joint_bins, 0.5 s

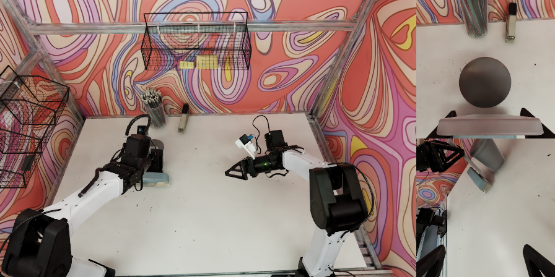R joints 9 107 68 -30 -64 -17, 352 -100 114, 3 91 -41, 62 -33 -71, 92. L joints -20 85 56 -13 -15 -12, 406 203 145, 76 0 -65, -1 -100 -1, 74. Camera -103 -13 864, 63 0 -78, -1 -100 -1

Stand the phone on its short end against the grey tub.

128 128 128 128 128 128 255 129 136 127 132 129 127 92
